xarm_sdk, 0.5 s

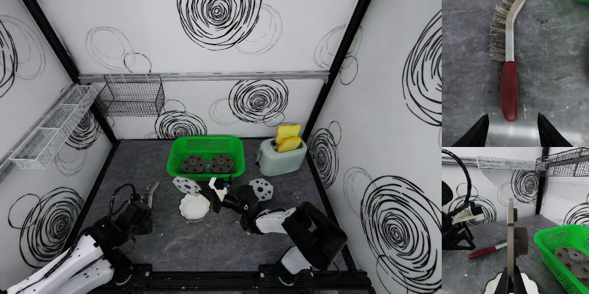R 244 12 197, 35 94 1, 94 -35 0, 6. L 173 256 82, 54 5 -84, 11 -99 1, 56. Camera -148 -69 882, 67 1 -74, 0 -100 -1
right.set_servo_cartesian([244.1, 12.5, 197.3, -17.1, -89.6, -93.2])
right.set_gripper_position(54)
left.set_servo_cartesian([172.6, 256.5, 81.8, 179.3, -33.0, 6.8])
left.set_gripper_position(525)

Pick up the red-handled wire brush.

right.set_servo_cartesian([243.0, 3.6, 186.0, -88.8, -32.7, -20.9])
right.set_gripper_position(0)
left.set_servo_cartesian([176.1, 264.3, 72.6, 179.6, -34.8, 10.1])
left.set_gripper_position(524)
